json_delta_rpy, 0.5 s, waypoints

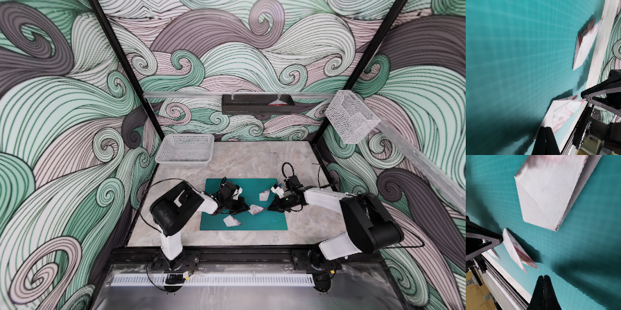R 221 -138 27, -2 64 -77, 0 -77 -64, 0. L 225 -22 16, 3 -80 -60, 1 -60 80, 0. Camera -58 59 800, 65 0 -76, 0 -100 0

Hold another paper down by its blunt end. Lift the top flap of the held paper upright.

{"right": {"position": {"x": -0.6, "y": 13.9, "z": -4.2}, "rotation": {"roll": 0.2, "pitch": -0.2, "yaw": 0.5}}, "left": {"position": {"x": -3.9, "y": 4.5, "z": -7.2}, "rotation": {"roll": 1.7, "pitch": 1.6, "yaw": 0.1}}}
